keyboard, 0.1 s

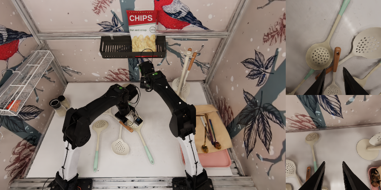R 32 679 646, -2 79 62, 100 6 -5, 41. L -91 763 430, 11 99 -11, -63 -1 -77, 38. Camera 874, 0 77 64, 100 0 0

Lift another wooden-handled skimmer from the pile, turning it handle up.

L> d1 f8 s2 e1 l1 x1
